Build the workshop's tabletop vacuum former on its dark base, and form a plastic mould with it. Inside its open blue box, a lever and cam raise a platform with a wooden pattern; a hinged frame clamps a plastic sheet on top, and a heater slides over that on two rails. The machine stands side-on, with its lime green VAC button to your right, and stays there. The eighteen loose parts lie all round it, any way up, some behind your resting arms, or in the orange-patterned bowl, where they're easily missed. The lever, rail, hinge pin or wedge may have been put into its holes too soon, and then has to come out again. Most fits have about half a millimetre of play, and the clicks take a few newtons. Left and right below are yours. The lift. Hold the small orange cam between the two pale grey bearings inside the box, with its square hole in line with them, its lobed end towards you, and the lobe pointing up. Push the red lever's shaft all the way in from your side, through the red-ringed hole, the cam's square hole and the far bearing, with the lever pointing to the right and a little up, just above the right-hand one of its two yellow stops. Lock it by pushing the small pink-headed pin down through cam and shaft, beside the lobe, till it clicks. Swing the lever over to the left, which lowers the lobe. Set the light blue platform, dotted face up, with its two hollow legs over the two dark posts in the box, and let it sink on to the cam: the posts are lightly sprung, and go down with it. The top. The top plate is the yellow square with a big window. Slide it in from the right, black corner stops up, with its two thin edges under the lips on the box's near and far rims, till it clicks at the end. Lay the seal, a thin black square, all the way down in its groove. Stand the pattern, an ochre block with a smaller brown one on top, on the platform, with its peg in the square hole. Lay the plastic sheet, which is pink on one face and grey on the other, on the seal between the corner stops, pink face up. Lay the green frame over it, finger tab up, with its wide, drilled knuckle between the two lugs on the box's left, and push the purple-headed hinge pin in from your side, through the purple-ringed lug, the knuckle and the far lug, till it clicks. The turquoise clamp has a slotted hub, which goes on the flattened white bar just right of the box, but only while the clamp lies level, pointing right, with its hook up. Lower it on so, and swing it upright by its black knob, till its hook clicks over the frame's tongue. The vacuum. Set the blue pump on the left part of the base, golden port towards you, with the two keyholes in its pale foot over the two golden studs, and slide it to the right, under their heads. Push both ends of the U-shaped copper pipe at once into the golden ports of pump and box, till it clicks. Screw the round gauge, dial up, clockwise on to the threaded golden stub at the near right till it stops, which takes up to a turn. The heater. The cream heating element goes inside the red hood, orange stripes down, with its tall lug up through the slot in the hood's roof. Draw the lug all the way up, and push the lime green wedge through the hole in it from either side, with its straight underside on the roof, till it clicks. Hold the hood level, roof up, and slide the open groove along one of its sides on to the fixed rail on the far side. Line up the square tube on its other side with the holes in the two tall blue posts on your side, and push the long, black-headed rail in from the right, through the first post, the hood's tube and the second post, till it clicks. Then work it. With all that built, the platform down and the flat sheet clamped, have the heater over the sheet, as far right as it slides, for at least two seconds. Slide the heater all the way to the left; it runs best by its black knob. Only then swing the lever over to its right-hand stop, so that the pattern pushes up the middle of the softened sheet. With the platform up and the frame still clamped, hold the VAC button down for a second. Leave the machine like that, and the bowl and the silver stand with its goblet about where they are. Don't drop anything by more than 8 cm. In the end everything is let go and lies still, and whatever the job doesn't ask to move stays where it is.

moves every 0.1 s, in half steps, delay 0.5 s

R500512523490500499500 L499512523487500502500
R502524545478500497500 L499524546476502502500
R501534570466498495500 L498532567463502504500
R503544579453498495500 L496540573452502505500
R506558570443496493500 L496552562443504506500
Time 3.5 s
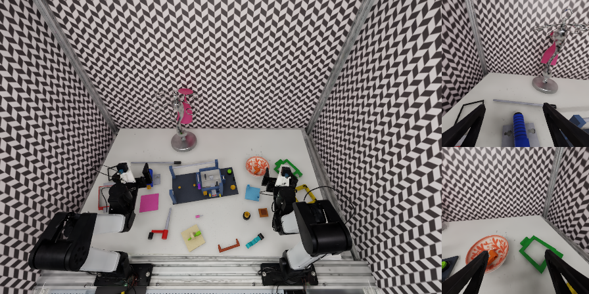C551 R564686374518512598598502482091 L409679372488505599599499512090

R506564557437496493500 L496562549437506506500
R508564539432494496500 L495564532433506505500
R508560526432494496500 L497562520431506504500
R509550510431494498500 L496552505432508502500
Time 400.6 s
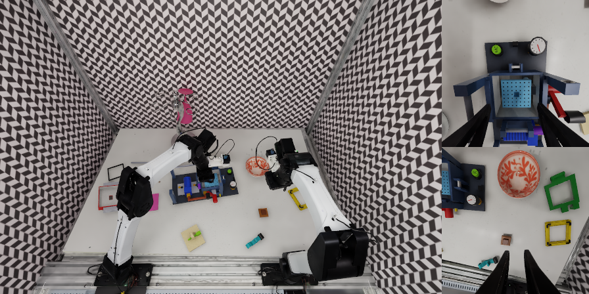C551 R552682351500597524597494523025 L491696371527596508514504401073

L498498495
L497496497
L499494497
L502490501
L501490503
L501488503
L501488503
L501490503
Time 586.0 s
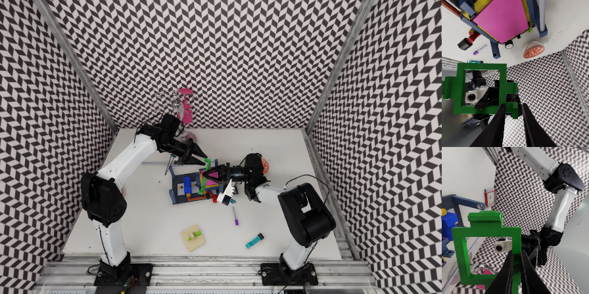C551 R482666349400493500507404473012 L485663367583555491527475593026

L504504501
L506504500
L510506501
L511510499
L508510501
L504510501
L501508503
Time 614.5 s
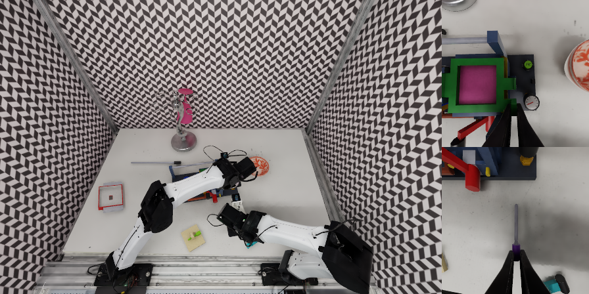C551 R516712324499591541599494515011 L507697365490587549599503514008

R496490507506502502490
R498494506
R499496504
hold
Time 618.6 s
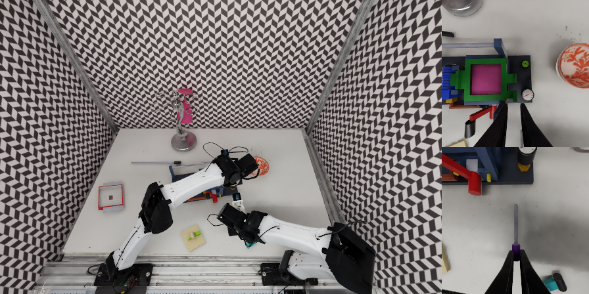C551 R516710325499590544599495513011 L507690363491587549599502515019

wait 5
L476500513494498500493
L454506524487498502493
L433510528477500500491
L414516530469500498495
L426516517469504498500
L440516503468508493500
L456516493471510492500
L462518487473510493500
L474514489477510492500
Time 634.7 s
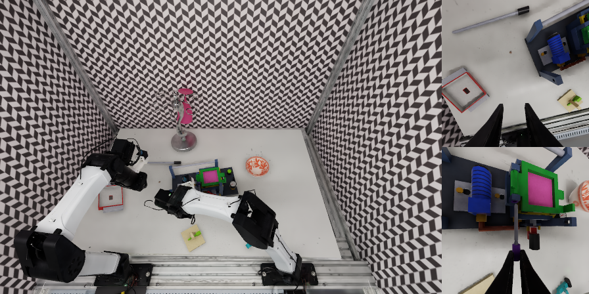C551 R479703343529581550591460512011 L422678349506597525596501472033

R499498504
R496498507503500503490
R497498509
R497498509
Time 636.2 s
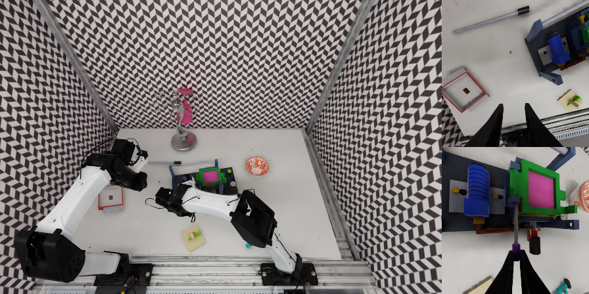C551 R480704344530582549591459512011 L422678349506597525596501472033

R493498508
R494498506
R494498506
R494498506
R494498506
R494498506
R494498498501500503490
R492496491
R494496487
R494496487
R494496487
R496496492499502502490
R498496495
R497496497
R497496497
R496496499
R498496499
R497496503
R496496507
R496496507
R496496505
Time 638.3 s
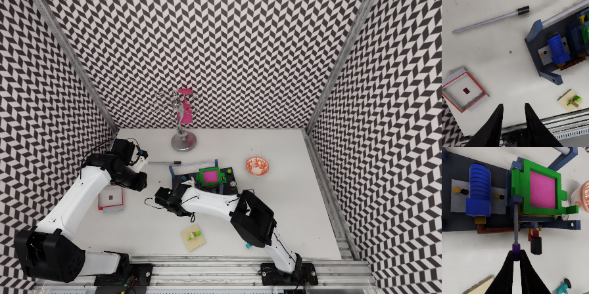C551 R479704344530582549591460513011 L422678349506597525596501472033

R498496506
R496496505
R498496506
R498496506
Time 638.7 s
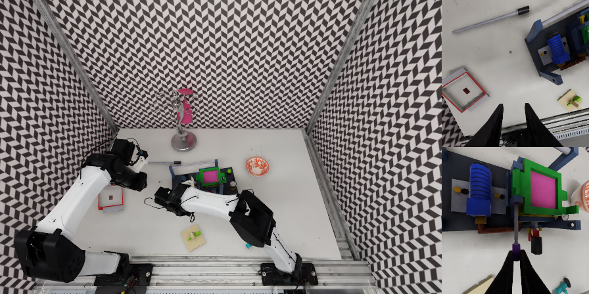C551 R479704344530582548590459513011 L422678349506597525596501472033

R498496506
R496496505
R496498505
R498498506
R498498506
R498498506
R498498506
R497496497
R497494490
R498494489
R498494489
R498494487
R499494491
R502494494
R501494496
R501494498
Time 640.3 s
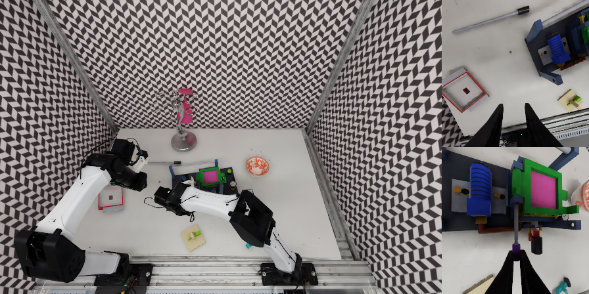C551 R479704344530583548591460513011 L422678349506597525596501472033

R501494498
R500494500
R499494504
R498494506
R498494506
R498494506
R498494506
R498494506
R498494506
R498494506
R498494506
R498494506
R498494506
R498494506
R498494506
R498494506
R498494506
R499494497
R501494492501498498490
R502492488
R502492488
R502494488
R503494491
R504494493
R504492495
R503494497
R503494499
R502492501
R501492503
R501492504
R501494504
R501494504
R501494504
R501494504
R501494504
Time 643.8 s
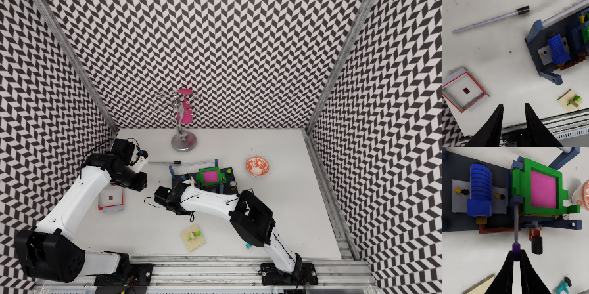C551 R479704344530583547591460512011 L422678349506597525596501472034

R501494504
R501494504
R501494504
R501494504
R501494504
R501494504
R501494504
R501494504
R503494503
R506496502
R504496499
R501498498
R501500498
R499500496
R499498497
R499496497
R501492498
R504490499501500498490
R504488499
R504486499
R501488498
R498490495
R499496491
R500496483500496494490
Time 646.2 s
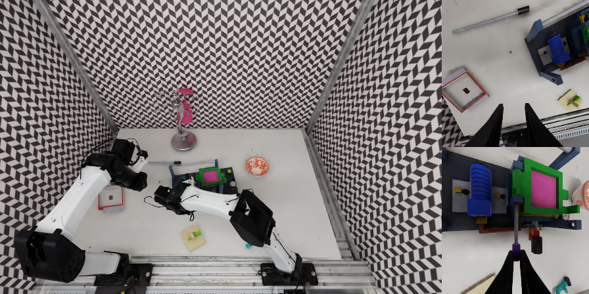C551 R479703344530584546591461513011 L422678349506597525596501472034

R506496481500496494490
R510498484500496494490
R510498484500496494490
R510498482500496494490
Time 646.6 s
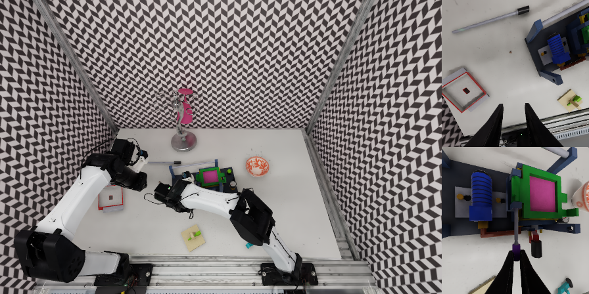C551 R478703346529584547592462511011 L422678349506597525596501472034

R508498484499496496490
R506498487499496496490
R506498487499496496490
R506498487499496496490
R507498486500496494490
R507498486499496496490
R506498487499496496490
R508498488498496495490
R508498488497496497490
R508496488495498496490
R509496486494498498490
R510496484492500497490
R509496486492500497490
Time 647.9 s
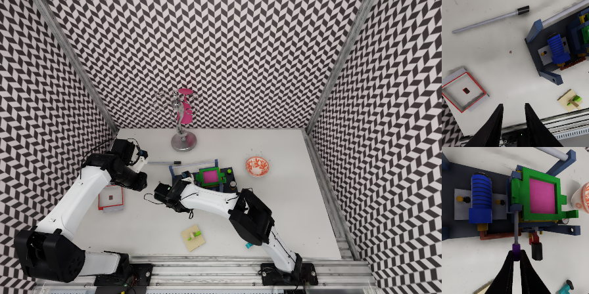C551 R478703347529583548592461510011 L422678349506597525596501472034

R507496486494500498490
R506496487494500498490
R506496489
R504498493
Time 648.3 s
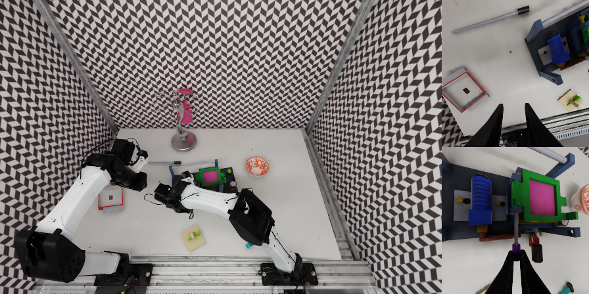C551 R478703347529582550591461511011 L422678349506597525596501472034

R504498495
R503498497
R503500497
hold
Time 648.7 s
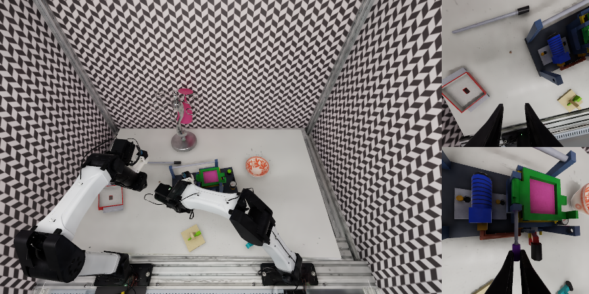C551 R478703347529583548591461512011 L422678349506597525596501472034

R501500504
R501500504
R501500504
R500502506
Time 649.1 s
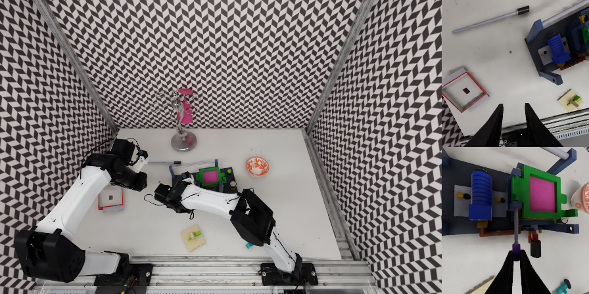C551 R478703346529583547591461513011 L422678349506597525596501472034

R500502506
R501502504
R499502504
R497504508
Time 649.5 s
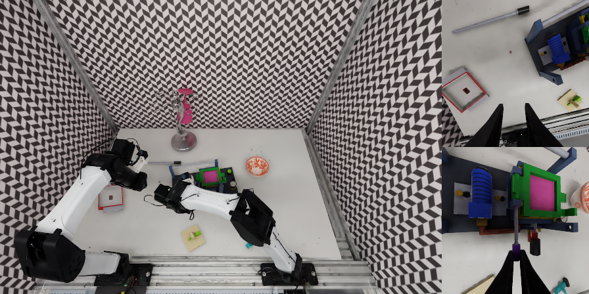C551 R479702345530583547591460513011 L422678349506597525596501472034

R498504512
R497506516
R495508520
R496510524
R495512528
R495512526
R499512523
R499514521
R499514521
R499512521
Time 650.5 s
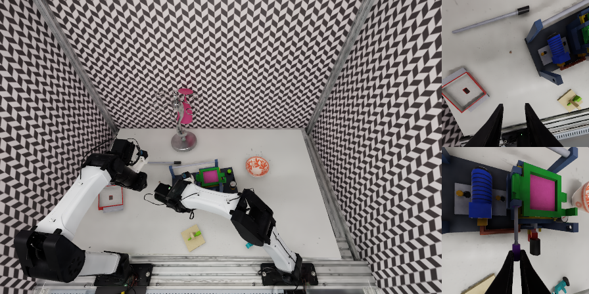C551 R478702345529584546591461513011 L422678349506597524596501472034

R498512518
R499512515
R500512513
R500510513
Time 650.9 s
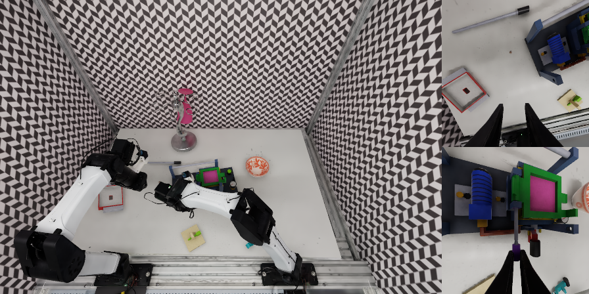C551 R478702346529584545591461513011 L422678349506597524596501472034

R498510512
R498512512
R498510512
R498512512
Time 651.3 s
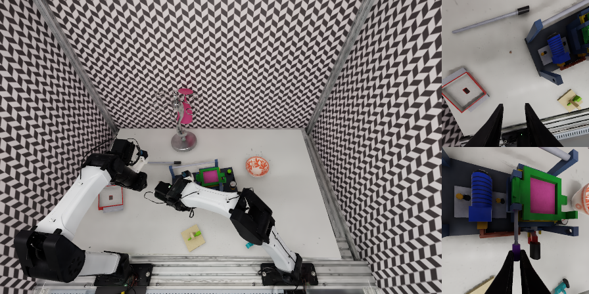C551 R478702347529584546591461513011 L422678349506597524596501472034

R498512512
R498510512
R498510512
R499508508501502498490
R500504506
R500504506
R502506507
R502508507
R502510507
R499510504502500501490
R497510503
R495510502
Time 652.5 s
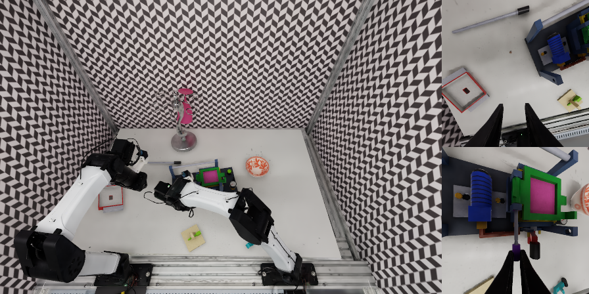C551 R478702347530584546591460514011 L422678349506597524596501472034

R495508502
R495508502
R495506502
R497506503
R500508506
R498508512
R497508516
R495508513
R494506511
R495506513
R497508516
R497508516
R496506518
R496506518
R496506518
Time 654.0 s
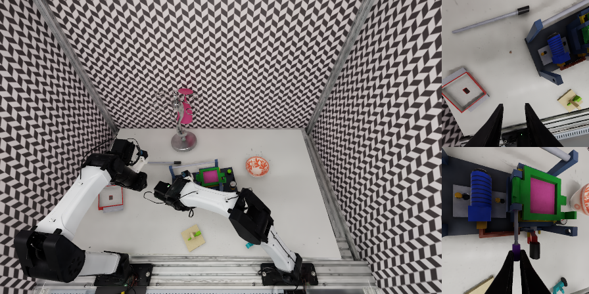C551 R478702347531584545590459514011 L422678349506597524596501472034

R496508518
R496508518
R497506516
R496506518
R497506516
R497506516
R496506518
R496508518
R494506517
R495506515
R496506518505502504490
R496506511502502505490
R498506506502504505490
R498506499501504504490
R498506493
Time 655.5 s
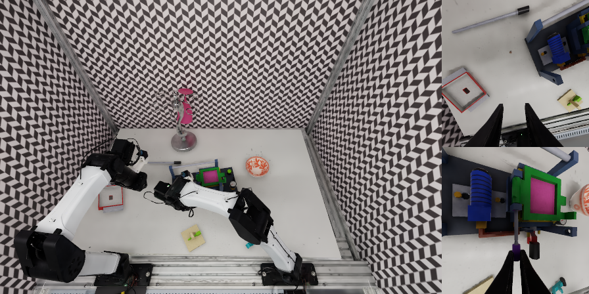C551 R478702347531584545590459514011 L422678349506597524596501472034

R499506489499504502490
R499506489
R499506491
R499506491
R499506489
R501506492
R501506492
R501506492
R503504492
R503504492
R503504492
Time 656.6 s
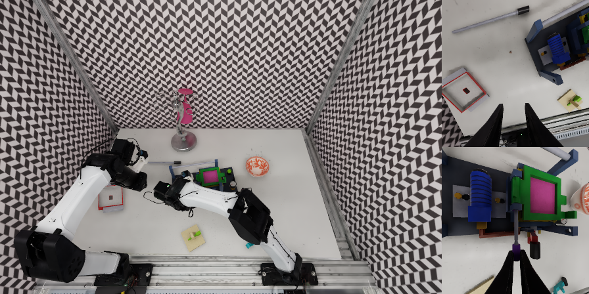C551 R478702347531584545591460513011 L422678349506597524596501472034

R503504492
R503504492
R504504493
R504504493
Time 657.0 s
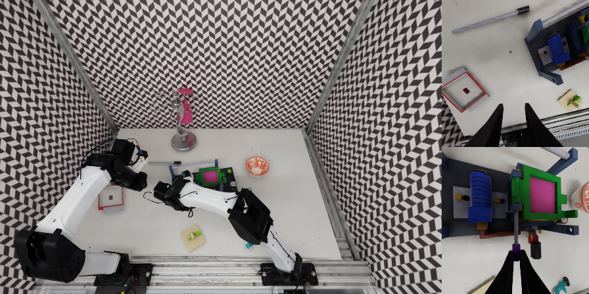C551 R478703347531584545591460512011 L422678349506597524596501472034

R502504494
R500502494
R500502494
R500502494
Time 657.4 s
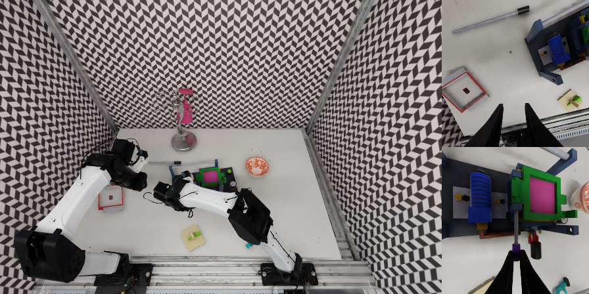C551 R478703347531583546591460512011 L422678349506597524596501472034

R500502494
R500502494
R500502494
R500502494
R502500494
R501500496
R501500496
R501500496
R501500496
R501500496
R499502497504496501490
R497502501511494504490
R499502502511494504490
R499500504510496501490
R499500508506498500490
R501498511
R499498515
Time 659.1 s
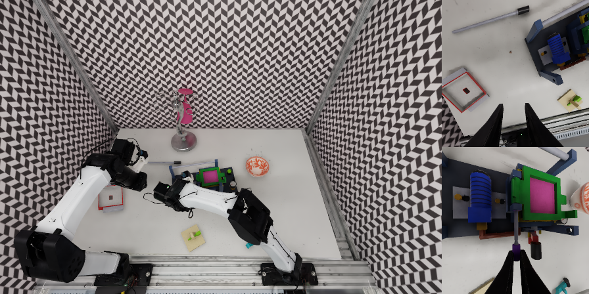C551 R478703347531583547591460512011 L422678349506597524596501472034

R499498515
R497498516506498500490
R496498518506500500490
R495498520506500500490
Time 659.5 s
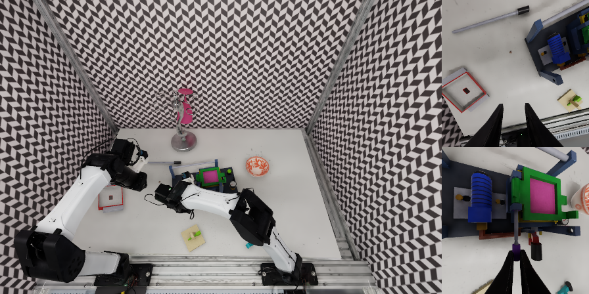C551 R478703347529582549591461512011 L422678349506597524596501472034

R495498521506500500490
R494498523506500502490
R493500525508500501490
R492500525508500501490
R492502523508502501490
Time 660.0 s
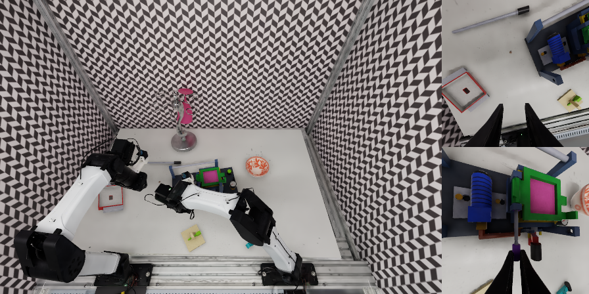C551 R478703347529582549591460513011 L422678349506597524596501472034

R492502523508502501490
R493502521508502501490
R493502521508500501490
R494500519508500501490
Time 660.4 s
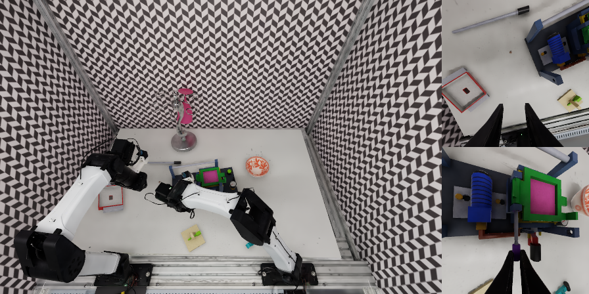C551 R478703347529583548591460514011 L422678349506597524596501472034

R495500515508500501490
R496500511506500502490
R497498508
R499498504
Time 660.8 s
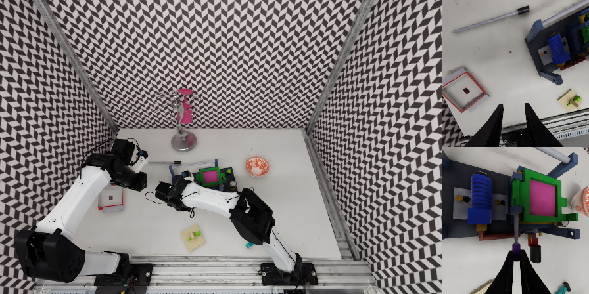C551 R478703348529583548591460514011 L422678349506597524596501472034

hold
hold
hold
R498498506
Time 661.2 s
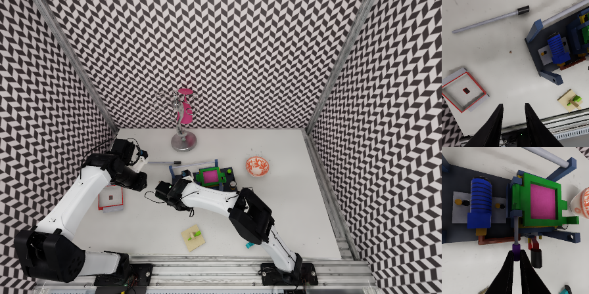C551 R478703349529582550591460513011 L422678349506597524596501472034

R497498509
R497498514
R497498516
R496498518
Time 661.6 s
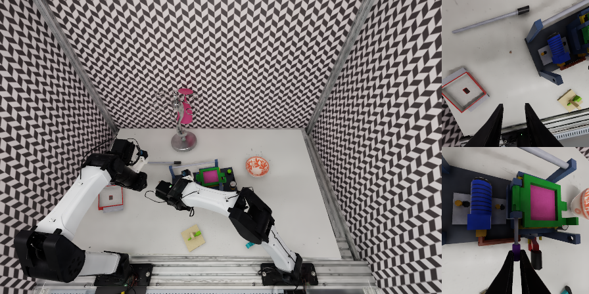C551 R478703350529582550591460513011 L422678349506597524596501472034

R494498517
R494498517498502499490
R495498515
R497498514
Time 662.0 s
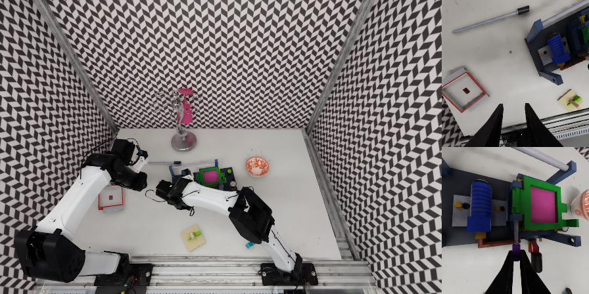C551 R478703351529581550591460513011 L422678349506597524596501472034

R498498512
R497498509
R498498506
R499498504
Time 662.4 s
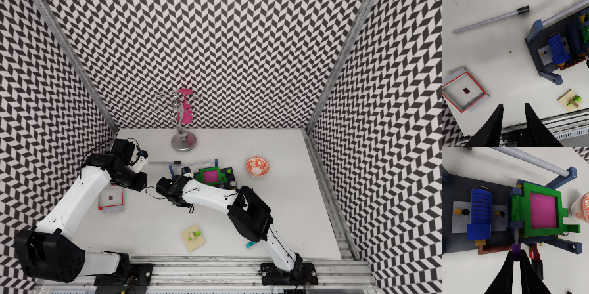C551 R477704354529581551591460512011 L422678349506597524596501472034

hold
hold
hold
hold
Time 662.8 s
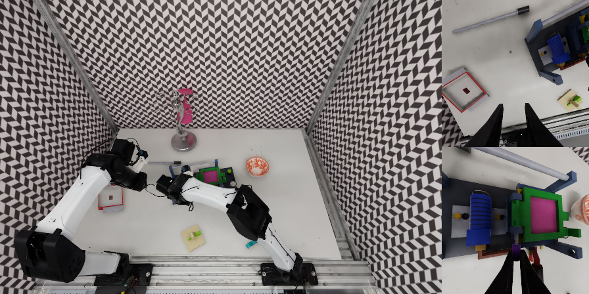C551 R477704356529581551591460512011 L422678349506597524596501472034

hold
hold
hold
hold
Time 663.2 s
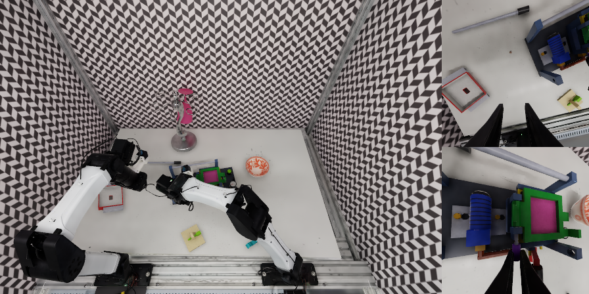C551 R477704356529581550591460512011 L422678349506597524596501472034

hold
R497500503
R498500506
R497500509
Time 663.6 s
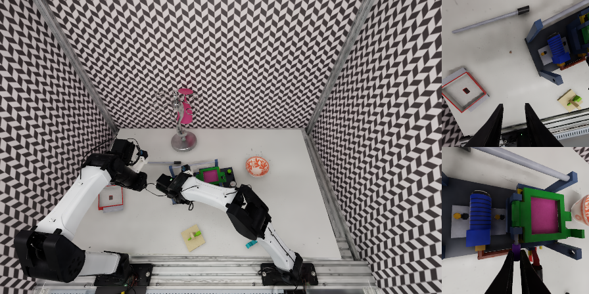C551 R477704356529582550591460512011 L422678349506597524596501472034

R496500511
R496498511
R497498509
R497498509
R495498513
R495498515
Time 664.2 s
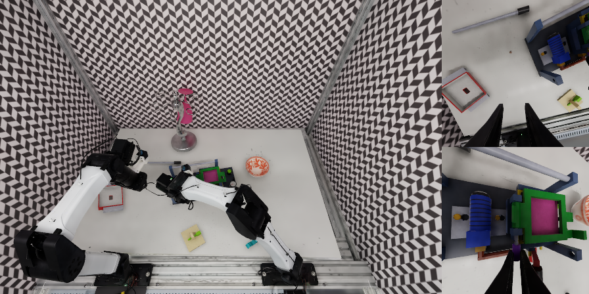C551 R477704356529582549591460512011 L422678349506597524596501472034

R494498517
R493498521
R494498523
R493498525
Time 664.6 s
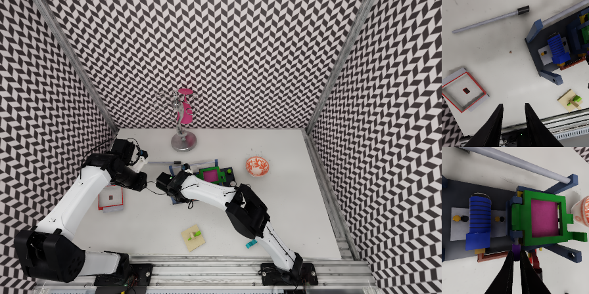C551 R477704357530582549591459512011 L422678349506597524596501472034

R493498527505500504490
R493498527505500504490
R493498527505500504490
R493498527507498504490
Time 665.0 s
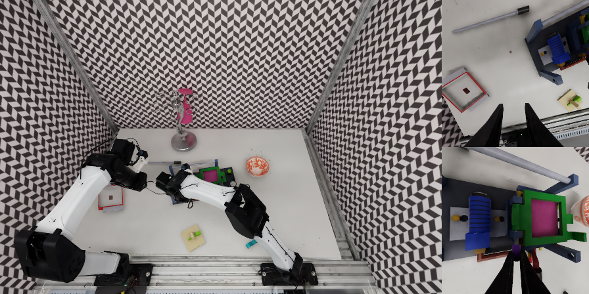C551 R477704357531582548590459513011 L422678349506597524596501472034

R493498527507498504490
R493498527509498505490
R491498526508500507490
R491498526509500505490
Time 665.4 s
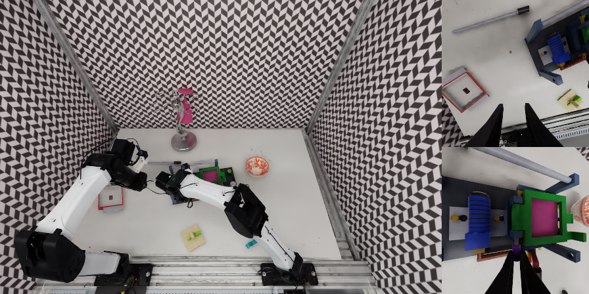C551 R477704357532583547590458513011 L422678349506597524596501472034

R493498527508500507490
R493498527508500507490
R491498526508500507490
R491498526508500507490
R491498526508500507490
R491498526508500507490
R492498523509500505490
R492498518509500505490
R492498512508500507490
R492498506510500508490
R492498506511500506490
R493498502508500507490
R494496494506500506490
R495496490506500506490
R496496480504498506490
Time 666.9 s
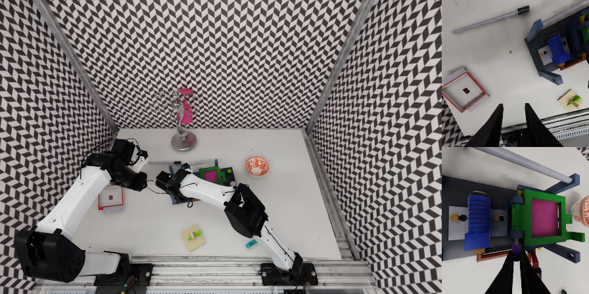C551 R477704357532583547590458513011 L422678349506597524596501472034

R498494480502500505490
R500496483
R500496483
R500496481
